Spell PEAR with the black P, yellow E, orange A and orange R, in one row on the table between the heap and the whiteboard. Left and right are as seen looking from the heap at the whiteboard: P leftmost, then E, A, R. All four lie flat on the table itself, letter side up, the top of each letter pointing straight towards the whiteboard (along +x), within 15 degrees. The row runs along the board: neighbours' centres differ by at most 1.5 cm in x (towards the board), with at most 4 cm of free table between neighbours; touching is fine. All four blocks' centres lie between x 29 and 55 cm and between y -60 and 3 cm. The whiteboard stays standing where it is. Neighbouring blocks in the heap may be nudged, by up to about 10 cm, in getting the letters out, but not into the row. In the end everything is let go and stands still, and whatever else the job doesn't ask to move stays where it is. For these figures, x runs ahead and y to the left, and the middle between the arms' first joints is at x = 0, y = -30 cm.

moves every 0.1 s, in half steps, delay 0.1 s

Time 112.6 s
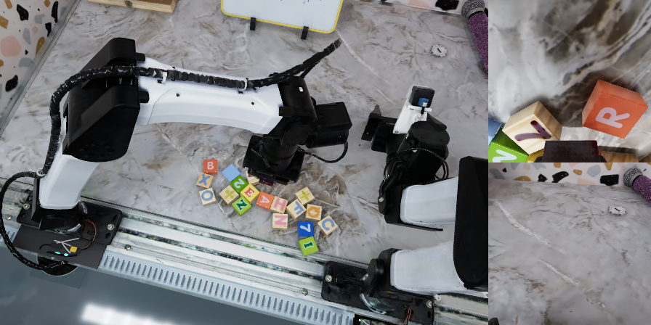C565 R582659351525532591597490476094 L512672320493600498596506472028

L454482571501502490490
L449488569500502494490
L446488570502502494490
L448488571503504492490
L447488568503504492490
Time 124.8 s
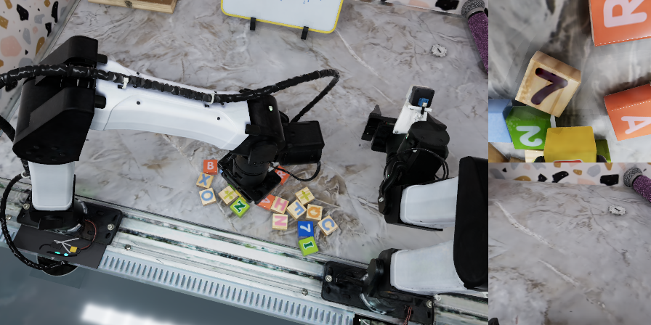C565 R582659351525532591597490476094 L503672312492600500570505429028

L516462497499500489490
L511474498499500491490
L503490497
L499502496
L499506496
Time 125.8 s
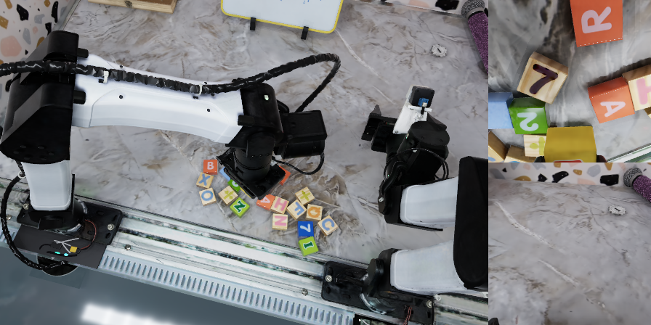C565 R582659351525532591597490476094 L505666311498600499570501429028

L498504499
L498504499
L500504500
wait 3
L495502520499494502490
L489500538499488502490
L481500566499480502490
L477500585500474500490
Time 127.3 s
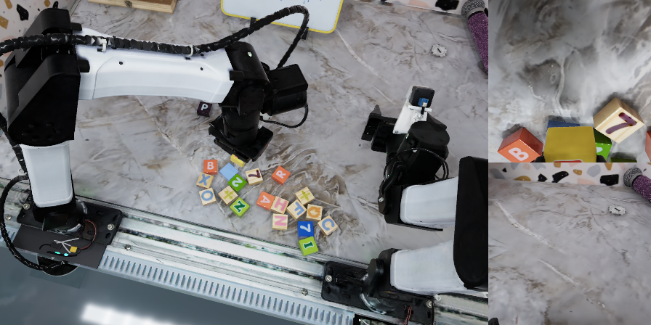C565 R582659351525532591597490476094 L499667330497600499584502446028

L482492589500476500490
L483496587500476500490
L476504587499476504490
L477508585499476504490
L479510578499478504490
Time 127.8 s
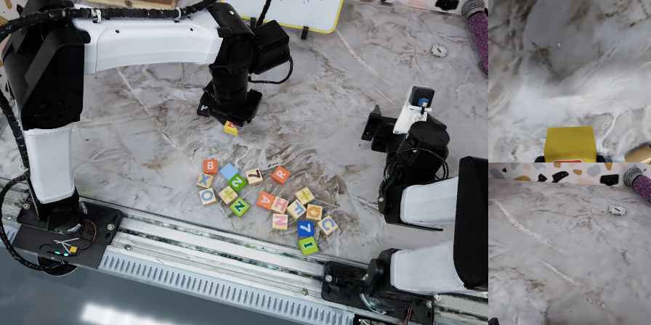C565 R582659351525532591597490476094 L495666348499600499592500462028

L482518564499482504490
L485524550499486504490
L488528540499488504490
L496520530500492500490
L500520525
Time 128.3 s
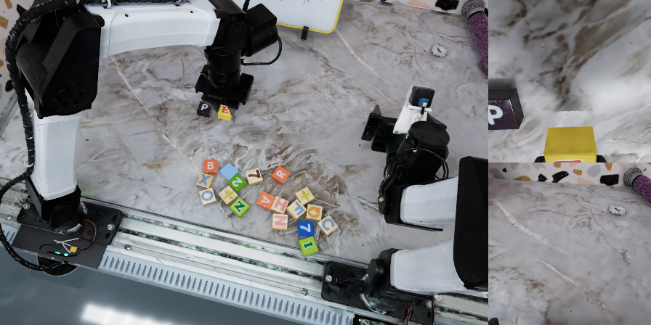C565 R582659351525532591597490476094 L491669357497600497596502472028

L502520520
L501526515
L496532511
L494534511
L494534511
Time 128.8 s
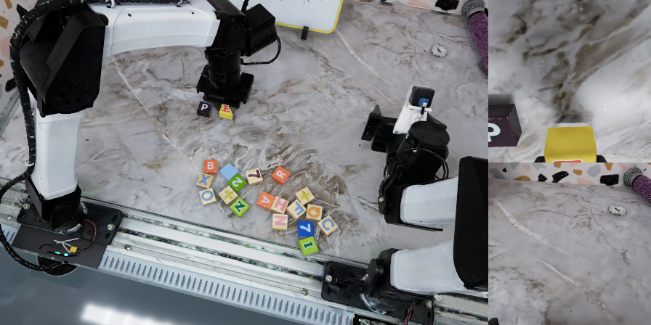C565 R582659351525532591597490476094 L492672359499600499596501473028

L494532511
L494526511
L493520508
L493516508
L493516508
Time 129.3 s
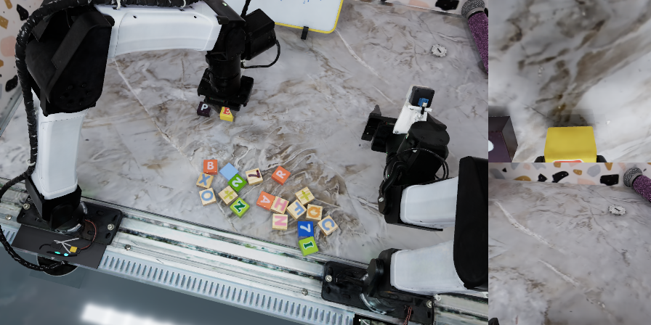C565 R582659351525532591597490476094 L492674359499600499596501473028

L491514507
L491514507
L494512506
L497508503
hold
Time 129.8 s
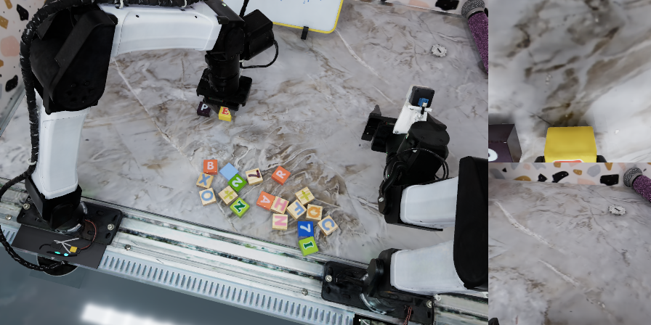C565 R582659351525532591597490476094 L491676360498600498597502474028

hold
hold
L500500500500500500514
L500500500500500500513
L500500500500500500510
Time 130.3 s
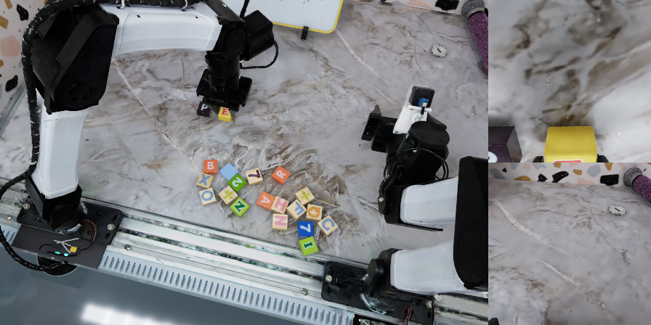C565 R582659351525532591597490476094 L491676360498600498597502474035

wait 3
L503478499
L503458499500504500500
L512446477500516500500
L521442452500530500500
L526454426500538500500
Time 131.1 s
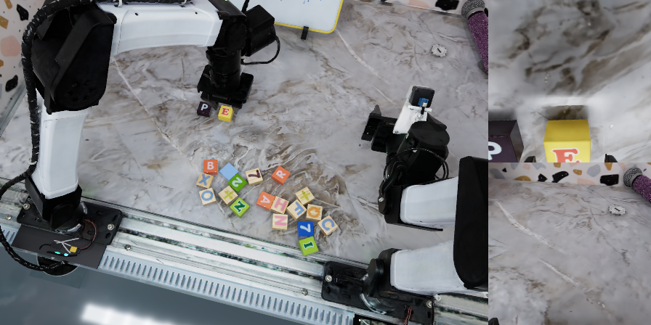C565 R582659351525532591597490476094 L492673359497600497595502470040

L533456410503546499500
L529460423503538497500
L522468425503538497500
L520476424501538498500
L517478432501534498500
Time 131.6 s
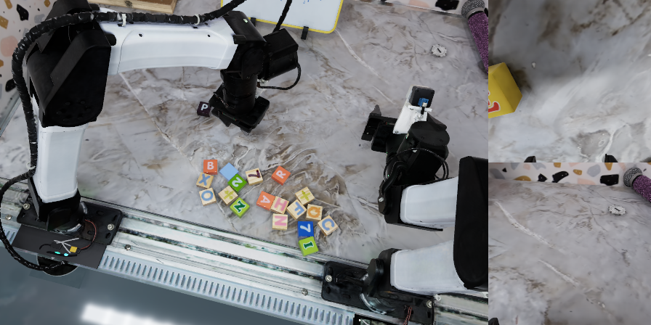C565 R582659351525532591597490476094 L499671345496600498585502448040

L524476426501538496500
L526474420501540496500
L520474429501536496500
L524476424502538494500
L524476424502538494500
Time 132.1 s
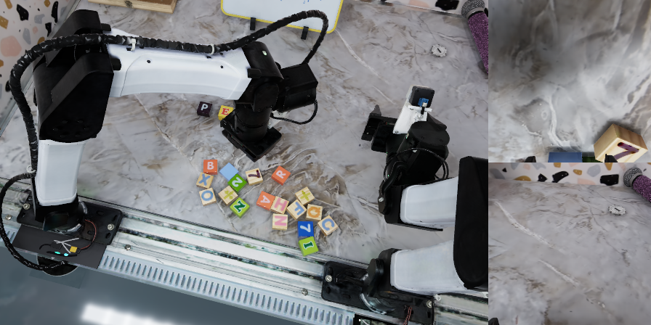C565 R582659351525532591597490476094 L505671331495600498570502429040

L524476432502534494500
L524478432502534494500
L524480443502530494500
L524482449502528494500
L524484455502524494500
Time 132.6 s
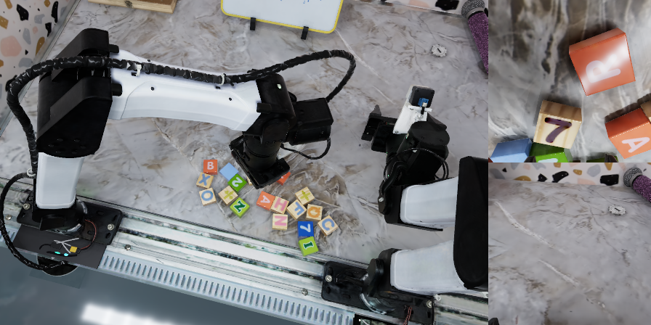C565 R582659351525532591597490476094 L508671317495600499553502415040

L519486469501518496500
L517492474501516496500
L514498477501512498500
L512500477501512498500
L514500477501512498500
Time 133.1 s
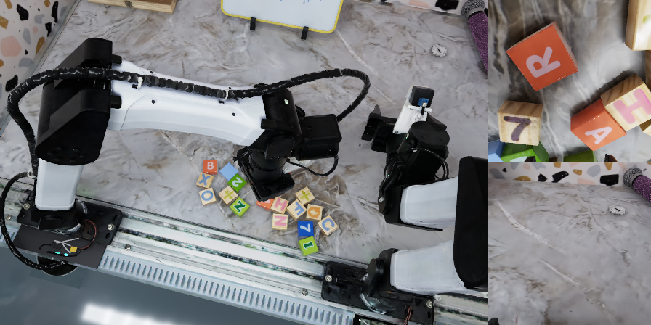C565 R582659351525532591597490476094 L511671312496600499544501410040

L516498478501512496500
L518498479501510496500
L517498481501510496500
L515496486501554496500
L513492492501598496500
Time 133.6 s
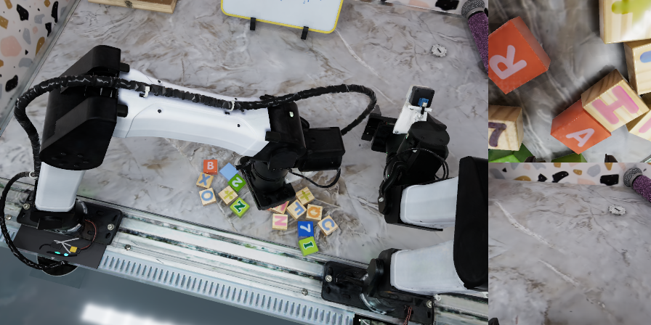C565 R582659351525532591597490476094 L511672308495600499537501407040

L513490494499636496500
L512490496499654496500
L510492495499618496500
L510492495501576496500
L510492495501540496500
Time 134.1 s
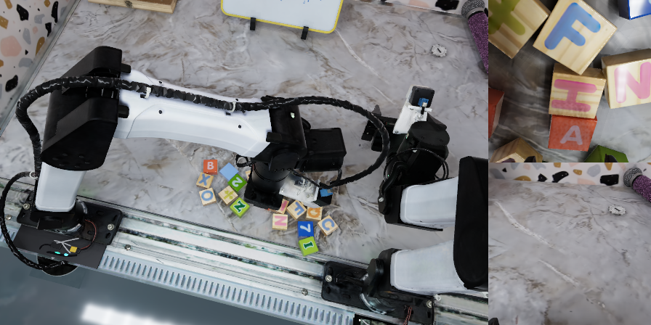C565 R582659351525532591597490476094 L512672307496600500470499405040

L510492495501520496500
L511492493501512496500
L511492493501506496500
L508494494
L506496496
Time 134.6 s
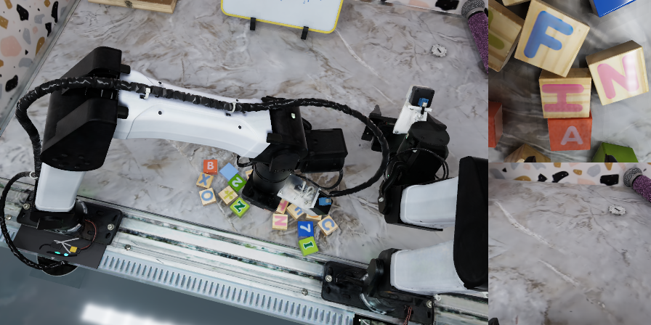C565 R582659351525532591597490476094 L512672307497600501458499409040

hold
hold
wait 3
L499512502
L499522502
L497530501
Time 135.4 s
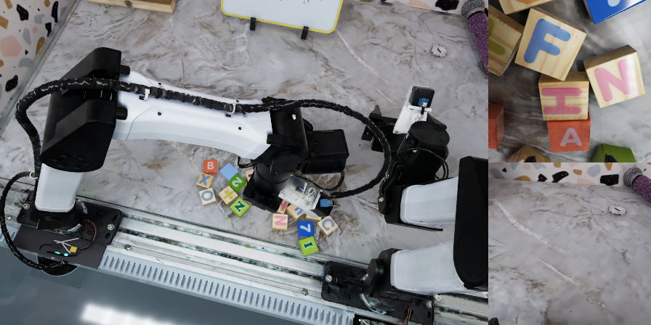C565 R582659351525532591597490476094 L513671307498600501457500410040

L493532502
L489532502
L490530503
L491530501
L490528503
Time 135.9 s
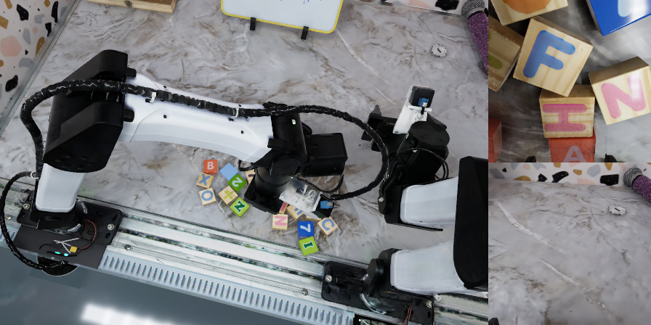C565 R582659351525532591597490476094 L514674307499600501457500410040

L489528502
L489528502
L489524502
L489520502
L487516502
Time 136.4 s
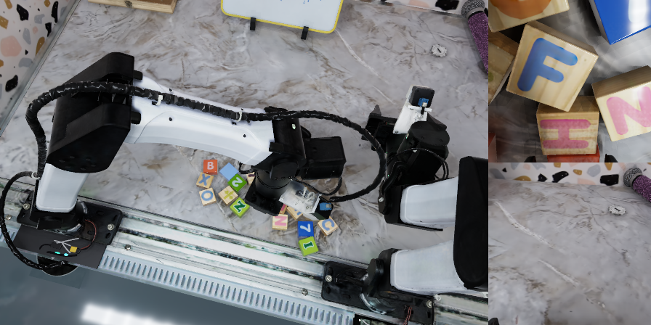C565 R582659351525532591597490476094 L514677307499600501457500410040

L487514502
L485514501
L489510502
L493506502
L497502501
